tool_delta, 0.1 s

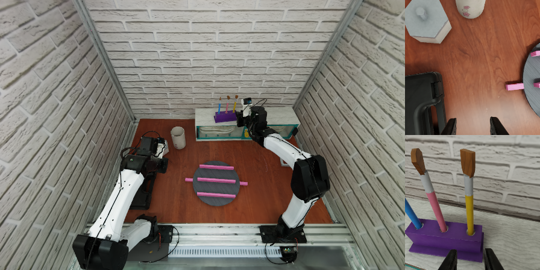R 204 623 659, -27 30 91, 96 1 28, 26. L -194 687 378, 9 87 49, 98 0 -18, 34. Camera 879, 0 78 63, 100 0 0

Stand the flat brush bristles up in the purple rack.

R498500465500500500501 L500500500500500500501
